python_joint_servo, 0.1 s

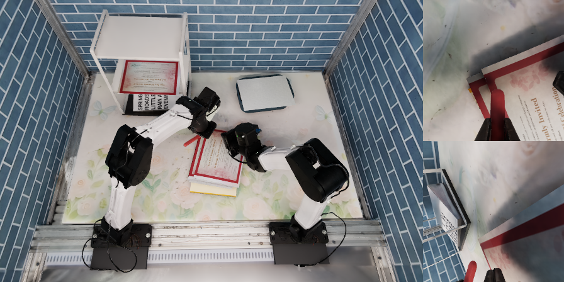R joints 34 104 41 28 -2 91, 372 -60 60, 67 47 -57, -49 -30 -82, 0. L joints -37 121 98 -49 -1 -2, 380 18 82, 24 -17 -96, -57 -82 0, 12. Camera -123 17 963, 46 -3 -89, -2 -100 2
right.servo_j([0.586, 1.807, 0.713, 0.488, -0.031, 1.587])
right.gripper.move(0.000)
left.servo_j([-0.651, 2.120, 1.708, -0.864, -0.012, -0.043])
left.gripper.move(0.012)

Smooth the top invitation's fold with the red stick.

right.servo_j([0.606, 1.842, 0.747, 0.506, 0.034, 1.604])
left.servo_j([-0.650, 2.123, 1.708, -0.864, -0.010, -0.035])
left.gripper.move(0.000)
